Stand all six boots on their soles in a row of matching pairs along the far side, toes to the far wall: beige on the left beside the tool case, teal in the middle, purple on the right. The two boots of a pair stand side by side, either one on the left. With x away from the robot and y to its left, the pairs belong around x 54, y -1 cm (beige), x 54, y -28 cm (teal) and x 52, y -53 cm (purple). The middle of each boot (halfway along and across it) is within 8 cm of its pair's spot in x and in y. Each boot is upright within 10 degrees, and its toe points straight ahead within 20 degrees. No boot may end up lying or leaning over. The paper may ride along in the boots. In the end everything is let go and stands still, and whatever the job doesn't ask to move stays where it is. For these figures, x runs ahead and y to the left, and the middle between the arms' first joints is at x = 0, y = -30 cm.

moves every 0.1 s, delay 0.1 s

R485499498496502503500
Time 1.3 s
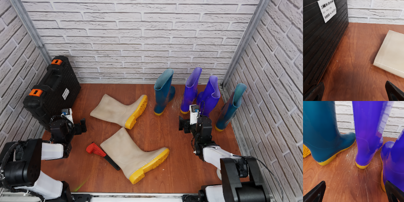C552 R550693376486537592599495517094 L396705375488543589599499514094

R471498496492505506500
R459494495490507508500
R460486496491510510500
R472486497493513509500
R475489497492515508500
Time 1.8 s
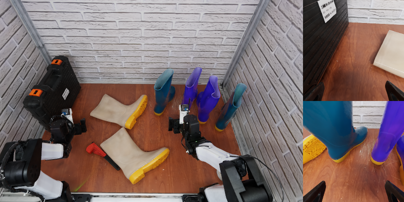C552 R535694374484546587599503517094 L396705375488543589599499514094

R473491497492515507500
R470490498492515506500
R469493500492515505500
R470497502491516504500
R469497504491516503500
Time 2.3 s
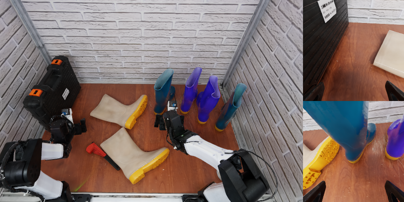C552 R519689373489553584599512505094 L396705375488543589599499514094

R469497506492515503500
R469497508493515503500
R472498508493515503500
R471499510493515502500
R470499511493514502500
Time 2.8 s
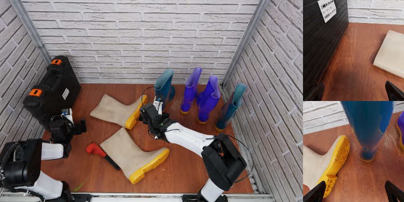C552 R500687378497561579598518490094 L396705375488543589599499514094

R476500509494513501500
R477503509492513501500
R476505510491513501500
R484504508493510500500
R487509508492510500500
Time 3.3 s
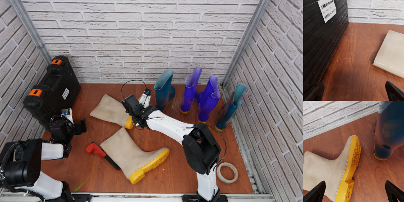C552 R485686385502567575595523478094 L396705375488543589599499514094

R490513510490511499500
R488515520489512501500
R492521521488511501500
R501522511488508499500
R508521509489507499500
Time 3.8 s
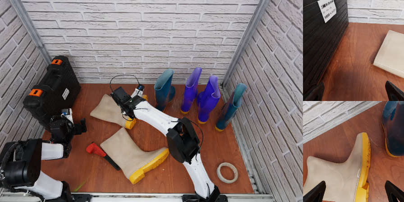C552 R477690392506574567591523466094 L396705375488543589599499514094

R511518509490506499500
R508515510492506499500
R507513506494504499500
R507515503495503498500
R508514502495502498500
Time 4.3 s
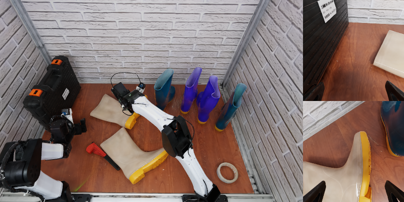C552 R478694396508578562589522460094 L396705375488543589599499514094

R507514505496502498500
R507514507497503498500
R507513507497503498500
R506512506497502498500
R506510505498502499500
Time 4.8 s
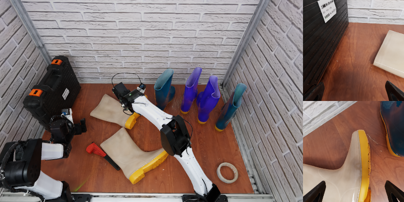C552 R478697397509579560589521459094 L396705375488543589599499514094

R506508503498502498500
R506506502
R505506501
R506506501
R506506501
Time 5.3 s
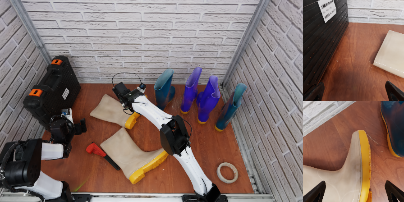C552 R478698398509580560589521458094 L396705375488543589599499514094

R505505501
R504504500
R503501500
R502499500
R501498501
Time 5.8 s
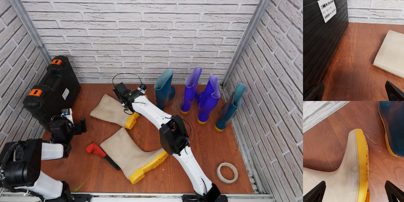C552 R479700398511581558588519457094 L396705375488543589599499514094

R501498501
hold
R501498501
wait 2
R501505505
R502512510500501500500
R503521516
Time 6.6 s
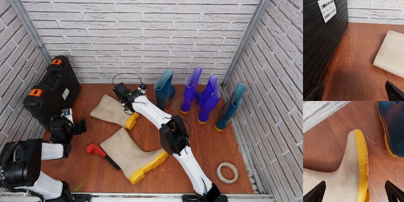C552 R480700399512581558588518457094 L396705375488543589599499514094

R503529520
R503533522
R500531523
R497526523
R496523521500497502500
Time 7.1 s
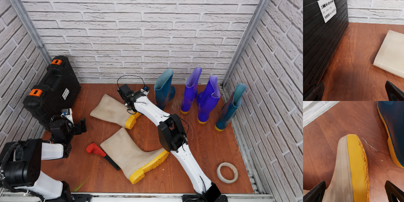C552 R484712407515581557587517453094 L396705375488543589599499514094

R495519516500497502500
R495516512499497502500
R494511506499496501500
R493507502499496501500
R494506499498496501500 L501492498499502498494
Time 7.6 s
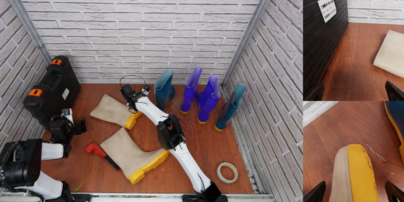C552 R484717412515580558586518453094 L396705375488543589599499514094

R494505499498496501500 L503484495499503496494
R494505499499497501460 L504473493499505493500
R494505499499497501460 L504465493499506491500
R497507497497497500460 L504465493497507490500
R499508494496497498460 L506468491495508489500
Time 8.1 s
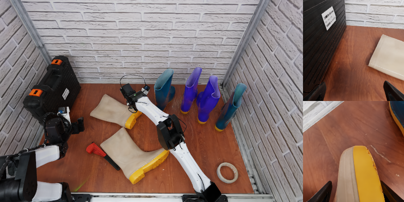C552 R483716413513579560586521453074 L396697373493543590599495510088

R499507494497497498460 L508471489493508488500
R499507494497497498460 L508472487492508487500
R495491489498495503490 L509470487492508487500
R491475485499492508490 L508468486492509486500
R486462483500489514490 L508466486491509486500
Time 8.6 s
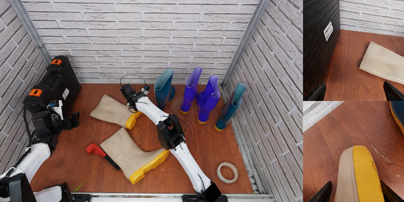C552 R483716413511579560586522455073 L397683370505546588599484503088

R483449483501488519490 L508464485491509486500
R475441487504487524460 L510463485491509486500
R467432491507485528460 L510462484491509486500
R467435497508488524460 L509475486492507489500
R459434499510487527460 L509475487492508489500
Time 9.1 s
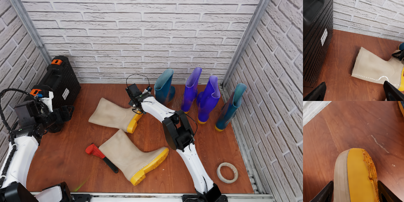C552 R482712407492583555587533464068 L398665367519551584595470497088

R462438501510491524460 L508489489493506491500
R456433501511490529460 L506480490493507490500
R459433502511492527490 L506485492495506493500
R463434502511494525490 L505487494497505495500
R467434503511496522490 L505495495498503497500
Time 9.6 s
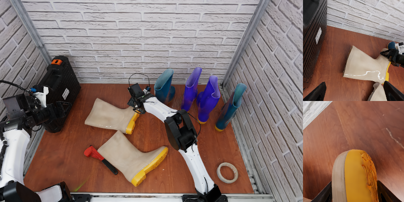C552 R478712406480582554586541471067 L399660365527554579592462494088

R471433504511497520490 L503499496498502497500
R472434504510498519490 L502496498
R463428503512494526490 L502482497499504495500
R465430504512495525490 L501482498499504496500
R460431505513493529460 L501471496498505494500
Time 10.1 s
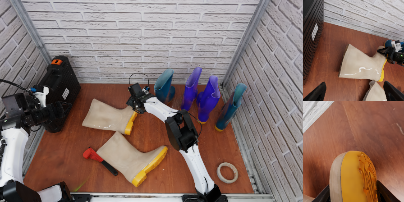C552 R474710405471580553584547474065 L400658364531556577591459494088

R466437508512496524460 L504483494497504495500
R462436509513494528460 L505479493495505492500
R458433510513493532490 L506476492493506490500
R462434510513494529490 L505480494494505492500
R469435510512497525490 L505490494496504494500
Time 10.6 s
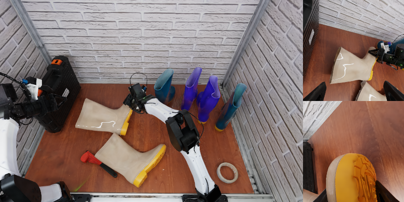C552 R465706403452572550576562483063 L399646365538555574587452491088

R468432511513496527490 L508491490495505493500
R465432511513495530490 L506484492494505491500
R470435512513497527490 L503483495496504493500
R473436512512497525490 L505486494497503494500
R474437513513497524490 L506490492496504493500
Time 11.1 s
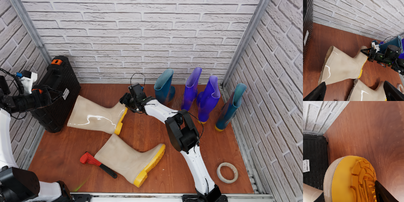C552 R458702403439564547567573488061 L400640364544555571584447489088

R475439514513497525490 L505488494496504493500
R475440515513497525490 L503486496496503493500
R477444514512498524490 L505489495496503494500
R481450514511499521490 L505493494497503495500
R483455514510500519490 L504494495497503495500
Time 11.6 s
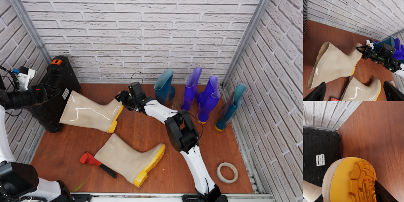C552 R452695403428552545556583495061 L401635363550555567580442488088

R484458514509500518490 L503495496497502495500
R483460514509499518490 L503493497497502495500
R483459514509499519490 L503492496498502495500
R484456514510500519490 L503493496498502496500
R486453515511501517490 L502496497498502496500
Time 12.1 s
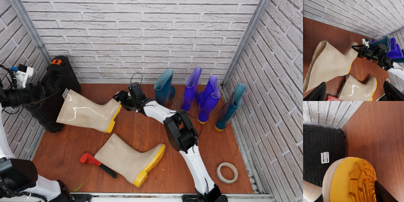C552 R449696402423548543551586495061 L401632362552555565578439488088

R489450515511501516490 L502500498498501497500
R490451515511502515490 L502501498499501497500
R491453515510502515490 L502501498
R492453516510502514490 L502501498
R492455515510502513490 L501501498
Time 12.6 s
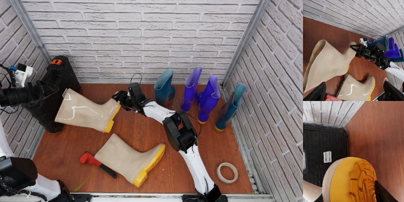C552 R448694402421545543548588496061 L401631362554554565577438488088

R494459514510502512490 L501502499
R496467512510501509490 L501502499
R498478509508501506490 L501502500
R499485505506501504490
R499490504504501502490
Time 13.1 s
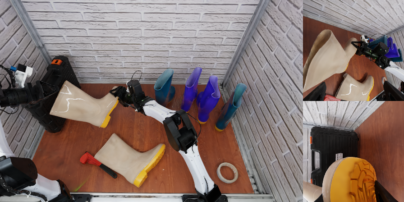C552 R445686405418535546540592501061 L401632361555554564576437488088

R500494503
R501498502
hold
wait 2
R499499497501498503490
R497497493500495507490
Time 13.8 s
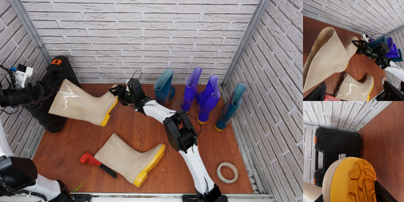C552 R445684405418532547538592503061 L401632361555554564576436488088

R493496486500490512490
R490500479498486516490
R489504475497484517490 L507496490502500506500
R490505475497483518490 L513492480503500512500
R491507476497483518490 L519486469506499518500
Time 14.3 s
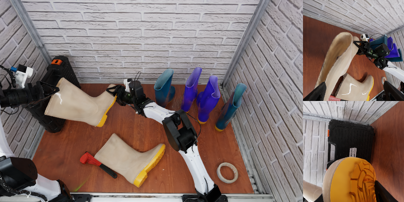C552 R440678400407514535519598510061 L402632360554555564577438488088

R492509477496484517490 L522481463508499522500
R496511483495488512490 L515487471506498518500
R497511483495489511490 L511490475505497519500
R496511484495490512490 L509495477503496519500
R497513488494492509490 L506498482501496516500
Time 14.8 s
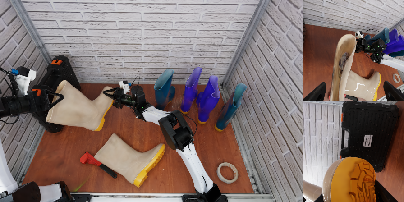C552 R437675393402493518496599513061 L413625347543558569589458480088

R497516489493493508490 L505495480502495516500
R497514493493494507490 L503495481502494515500
R497509495494495507490 L503494482502494514500
R498507499494498505490 L499494487503494511500
R497507499494499504490 L496493489503493509500
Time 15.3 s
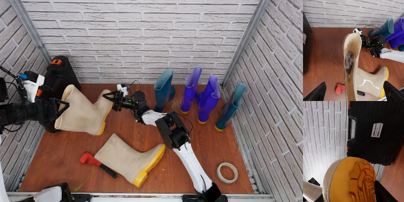C552 R437676389402483507484598512061 L418623340535562570593472478088

R497509501493499503490 L496493492503493509500
R495512502493500503490 L497493492503494508500
R495517503491500501490 L496492492503494508500
R495520504490501500490 L494491494503494506500
R495520506490502498490 L495491495503495506500
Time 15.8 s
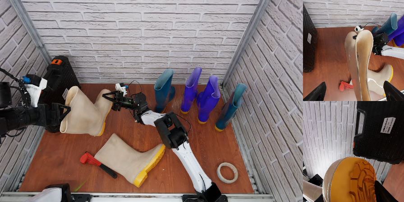C552 R437673386403476500476596513061 L420623336529564571596480478088

R495519508490504498490 L496490495504495506500
R495518510490505497490 L497490493504495506500
R494519510490505497490 L495490494504495505500
R495519511490505497490 L493490497504494503500
R496518511491505497490 L492491499504494502500
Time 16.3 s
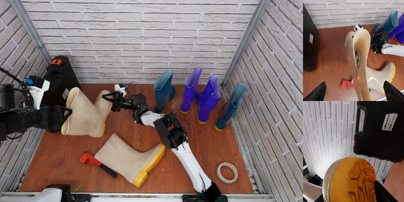C552 R436673385403475499475596512061 L421622334526564572596485478088

R498513511493505498490 L493492500503495502500
R500507508495504499490 L494492500503496502500
R501501504 L495492500503496502500
R502498500 L496493500503497501500
R501498498 L497496501502498501500
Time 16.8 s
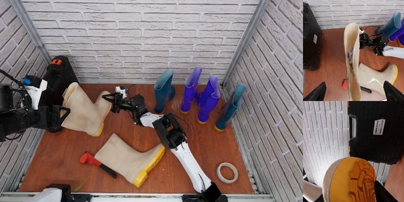C552 R435678388403478506478597505061 L420621333523564574597487481088

R501498497 L498497501
R501498497 L499497501
R501498497 L499498501
R501498497
R501498497
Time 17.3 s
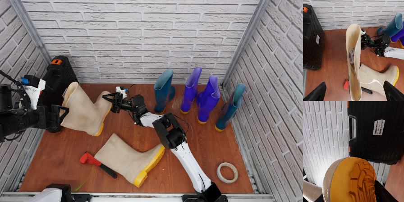C552 R435678388403478507478597504061 L419620333521563575598488482088

R501497497
R501496497
R501496497
R501496498
R501496499
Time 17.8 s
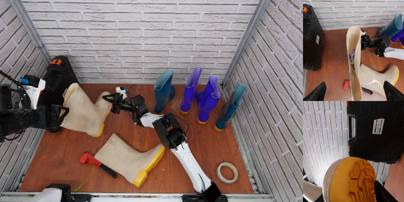C552 R435679388403478506478597504061 L419620333521563575598488482088

R500496500
R500496500
R500497501
R500497501
R500497501 L506503504498497500500
R500497501 L511504507497494500500
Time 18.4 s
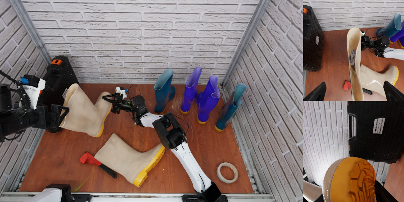C552 R435678388403478505478597505061 L420619333522562575598488482088

R500497500 L512510515497493500500
R500497501 L505515522498490500500
R500497501 L499522530498489501500
R500497501 L500520530499492501500
R500497500 L501513526501494500500
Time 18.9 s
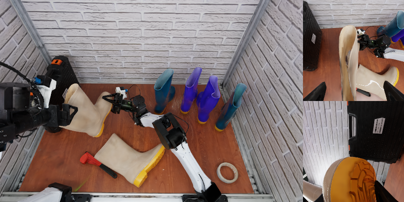C552 R435678388403478505478597505061 L424625338520565573598488485088

R500497500 L501508522502496500500
R500497500 L502507519502497500500
R500497501 L502506516502497500500
R500497501 L502506514502497500500
R500497501 L501506512
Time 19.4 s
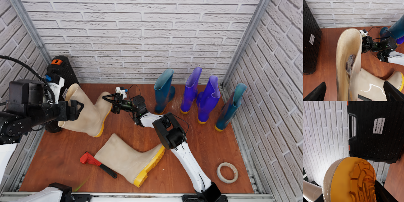C552 R435678388403478505478597505061 L426630345518565573598488487088

R500498500 L501506511
R500497500 L501505510
R500498500 L501506510
R500498500 L501505509
R500498500 L500505507
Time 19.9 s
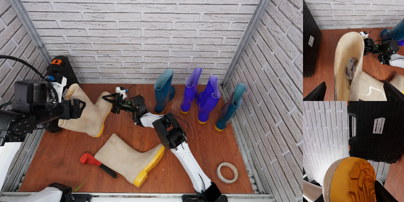C552 R435678388403478505478597505061 L426632348518564574598488487088

R500498500 L500503505
R500498501 L500503503499498500460
R500498501 L500503502499498500460
R500498500 L499503502499498500460
R500498500 L500503502499499500460
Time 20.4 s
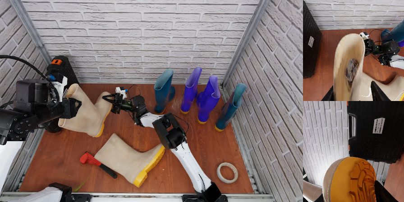C552 R435678388403478505478597505061 L426632349516564575599488488045

R500498500 L502502501499500500460
R500498500 L503502500499501499474
R500497499 L503501500499501499474
R500497499 L503501500499501500474
R500497499 L502501500
R500497499 L502501500
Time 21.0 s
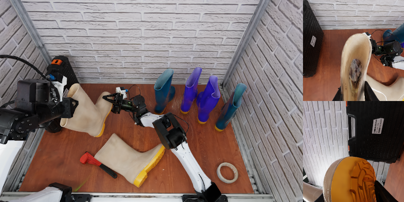C552 R436679388403478506478598503060 L425633350515564575599489490027

R499497499 L502501499
R499497498 L501501499
R499497498 L501501499
R499497498 L501501498
R499497498 L501500498
R499497498 L501500498
R499497498
R499497498 L501500498
R499497498 L501501498
R499497498 L501501498
R499497498 L501501498
R500497498502499500534 L501501498
R499497498502499500534
R499498498501499500529
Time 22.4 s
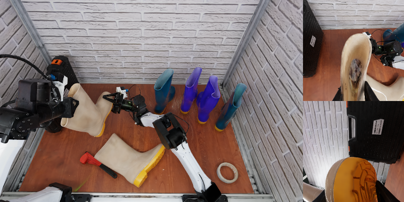C552 R436677388403477506477597505092 L426634350515566573599490490027

R500505501 L500495501
R500506500 L500495501
R500505500 L500495501
R500505500 L501495501
R506507500 L501495501
R511508500 L501495501
R524511499 L500495501
R533514498 L500495501
R532515497 L500495502
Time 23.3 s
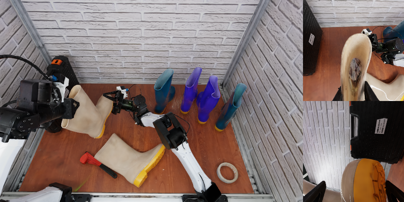C552 R438677387403477505477597506093 L427634349517567572599488488027

R531514499 L497495503503498500490
R529516500 L493495504503496501490
R527519501497500498500 L492496504503496502490
R525520502496500497500 L491496504503495503490
R523521503496500497500 L490497504503495504490
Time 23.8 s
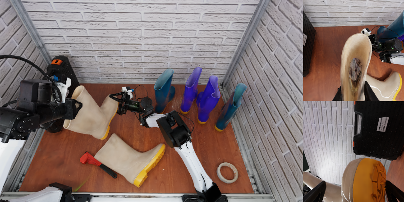C552 R445676385403474504475596509094 L429634348522566572598484484027

R519522503495500496500 L490497504503495504490
R517525503494500496500 L490497504502496503490
R517527503493499495500 L492498504502497503490
R517529503493499495500 L495498503502498502490
R518530503492499494500 L496498503
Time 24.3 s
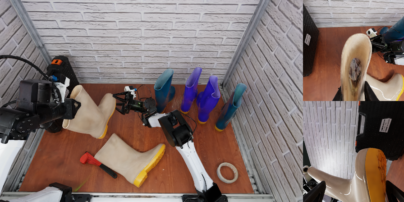C552 R449675385404472503473596511094 L427634349518566573598487487027

R515531503492499494500 L498498503
R512531503491499494500 L500498502
R509532504491500494500 L502499501
R509533504491500494500 L503499501
R509533504491500494500 L503499501
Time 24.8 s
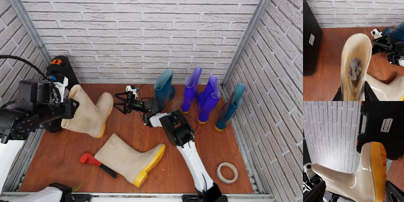C552 R451674385404472503472595513094 L426634349516566574599489489027

R508533504491500494500 L503498501
R507531505490500494500 L504497501
R503529505490500494500 L507495500501503497490
R500524504492499495500 L509494500501503496490
R497519503494499496500 L509494500501503496490
